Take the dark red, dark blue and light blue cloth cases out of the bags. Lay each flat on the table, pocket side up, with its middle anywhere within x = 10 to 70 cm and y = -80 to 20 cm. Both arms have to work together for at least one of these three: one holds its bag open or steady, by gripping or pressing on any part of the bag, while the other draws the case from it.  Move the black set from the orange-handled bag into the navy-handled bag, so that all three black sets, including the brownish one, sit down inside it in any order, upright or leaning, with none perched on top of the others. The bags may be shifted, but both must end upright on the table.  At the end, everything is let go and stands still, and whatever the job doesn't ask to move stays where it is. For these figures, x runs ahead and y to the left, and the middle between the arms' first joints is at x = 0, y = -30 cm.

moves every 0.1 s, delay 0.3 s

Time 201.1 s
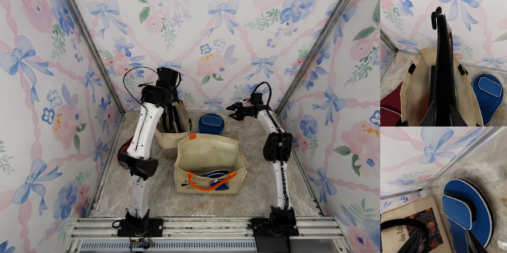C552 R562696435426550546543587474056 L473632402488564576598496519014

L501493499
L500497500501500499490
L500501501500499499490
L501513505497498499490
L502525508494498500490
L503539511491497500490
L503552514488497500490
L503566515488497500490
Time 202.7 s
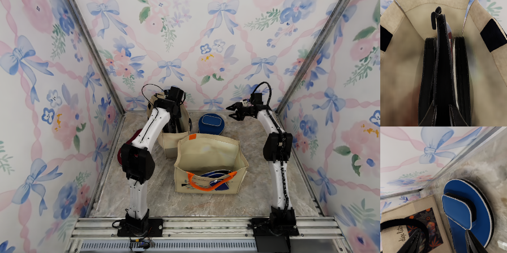C552 R562696435426550546543587474056 L473666405484577562598504521014

R496495495501497498500 L499542504
R492490489502495496500 L500536505
R488483482504492494500 L500524507504499498490
R485475477507489492500 L500519508504499498490
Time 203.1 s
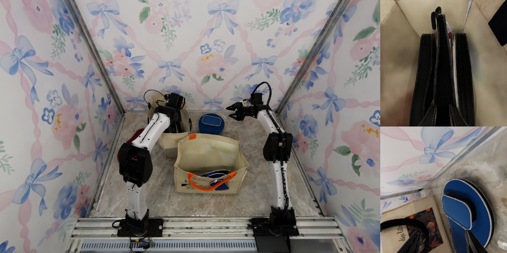C552 R562696435426550545543587474056 L473675405484576563598502522014

R479470471509486491500 L500510506503500499514
R476471468509485490500 L500504504502500499511
R477476464508484489500 L500503502500500499509
R479480464507485488500 L498509497497500501500
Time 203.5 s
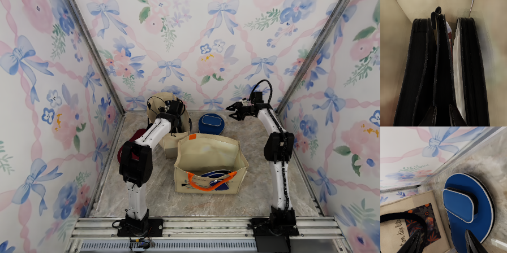C552 R560691431426552543548585480056 L473684406484575564598501522015

R481482463507485488500 L498510493493500502500
R483483462507485488500 L497506492491500503500
R483483460507484489495 L498493490491502502500
R484483460507484489495 L499485488491505502500
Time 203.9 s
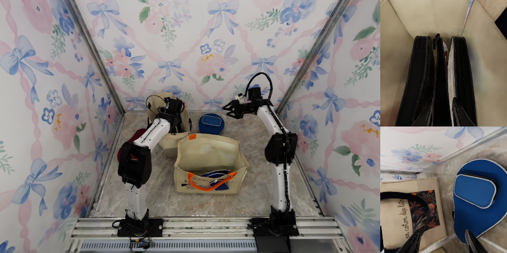C552 R552681422425555537558581497056 L474679409486569571597496522025

R484483459507484489495 L503489481489512501500
R484484459507484489500 L506493475488520501500
R485485458507484489500 L510496470489525500500
R487486458507484489500 L513498469490529499500
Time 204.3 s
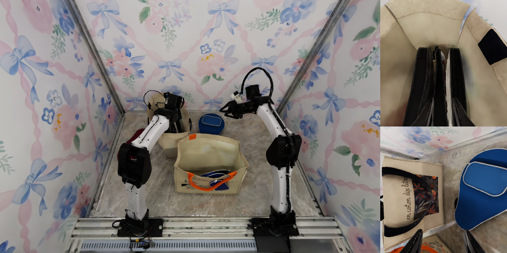C552 R547673411426559531565575513051 L474670410488567573598495521025

R488487458507484490500 L515504467490531498494
R489487458507484490500 L516511467489532498494
R490488457507484490500 L517515466489532498495
R490488457507484490500 L519515465490532498500
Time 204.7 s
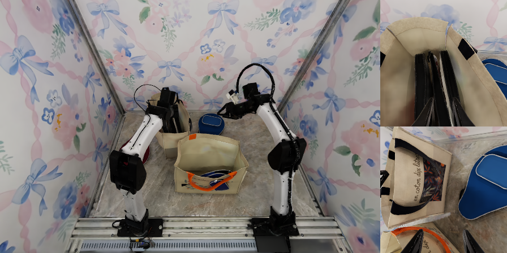C552 R542666401427563527568567529050 L475660406501566575600494504025

R491490456506484490500 L520515462491533498500
R492491457506484490500 L519513460492533497500
R494493457506483490500 L519514459493533496500
R495495457505483490500 L519514458493533496500
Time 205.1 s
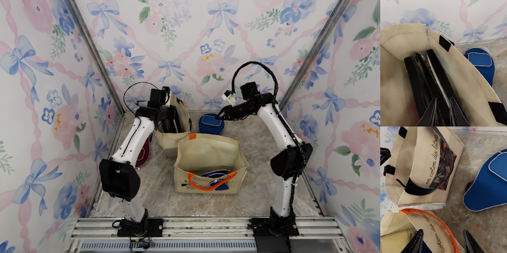C552 R537658387429567521567557548050 L477653398524565572596492475018

R495497457505483490500 L520516457494533495500
R495499457505483490500 L521516456495533494500
R496502457504483490500 L521517454495533494500
R497503458504483490500 L521515453496533493500
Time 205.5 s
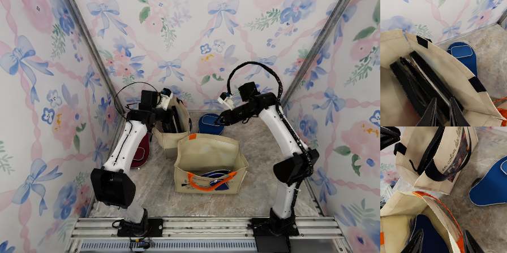C552 R534653375431570517562546563050 L479648390544561566586492449018

R498508460503483489500 L522514452497533492500
R498511462503483489500 L521515450497533491500
R498514463503482489500 L522515449497532490500
R499515464502482490500 L521514449498532489500
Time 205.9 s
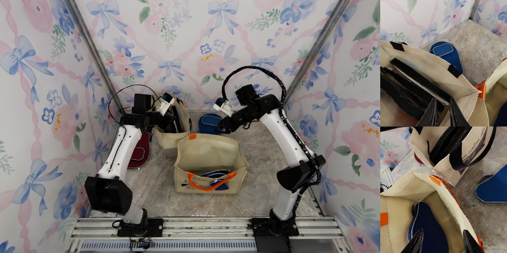C552 R532650362434574511554536576050 L482647380562556555569494428018

R500515464502482490500 L521515447498532488500
R501515465502482490500 L521514447499531488500
R501515465502482490500 L521516446499530487500
R501516466502482490500 L520516446499530486500
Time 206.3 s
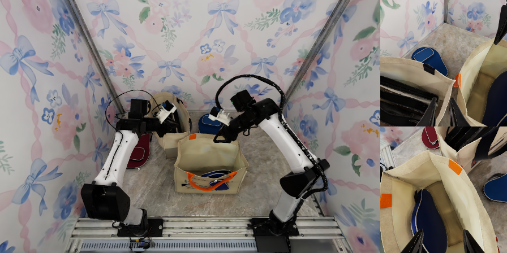C552 R530652351439579504542528587050 L486646369578548540547497412018

R502517466502482490500 L518521450498527486500
R503516468501483490500 L516524456497524487500
R504513476500487492500 L513521465494518489500
R504511481500489493500 L510521475492513491500
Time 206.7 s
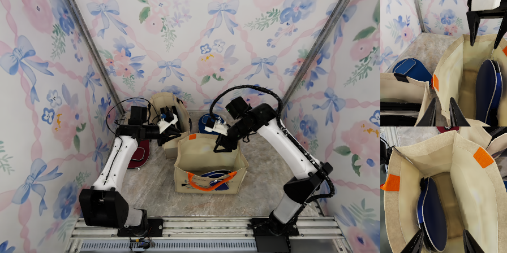C552 R529655341446584498527520594050 L490648357589540523523504403018

R505511484499491493500 L507520481491509493500
R504511484499492493500 L506522484490507494500
R504509485498493494500 L506521486490506494500
R505509486498494495500 L506518487490505494500
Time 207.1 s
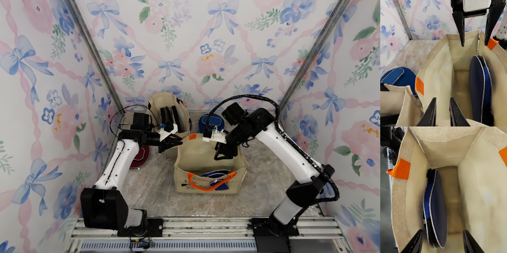C552 R529658335451587494516516598050 L492653350593534513511508401018

R505508487498494495500 L505516487490505495500
R504508486498494495500 L505514487489505495500
R503508485498494495500 L505514487489505495500
R504509485497494494500 L505516487488505495500
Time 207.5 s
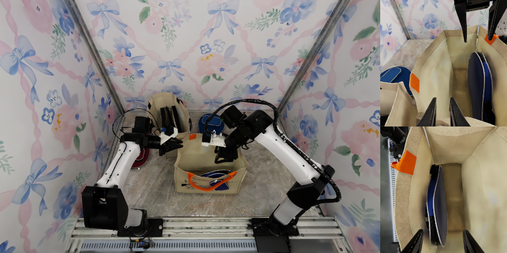C552 R529659332454588493510514599050 L492658350594534512509509401018

R504508488497496495500 L505515487488505495500
R504507492497497496500 L505512487488504495500
R504506493497498496500 L505511487487504495500
R504505494497498496500 L505511487487504495500
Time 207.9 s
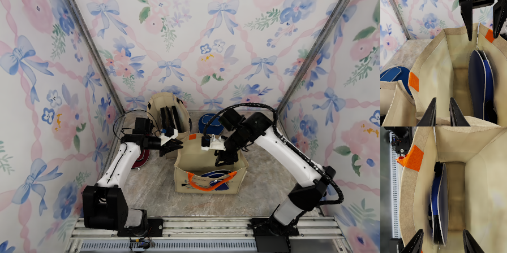C552 R529660329456589491505512599050 L492659350594533512509510401018

R504505494497499496500 L505509487487504495500
R504505494496499497500 L505510486487504495500
R503504495497499497500 L504509488487504496500
R502504497497499498500 L503509490489503497500
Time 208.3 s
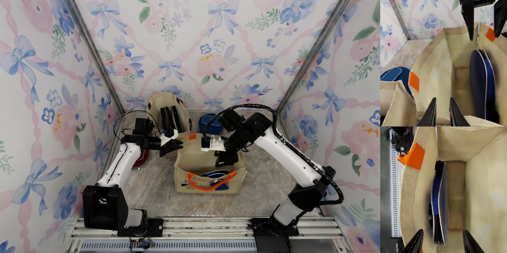C552 R529660329457590491504512599050 L492660350594533512509511401018

R500503498 L502509494491502499500
R499503500 L501508496493501500500
R498502501 L501507498495500501500
R498502501 L500507499497499502500
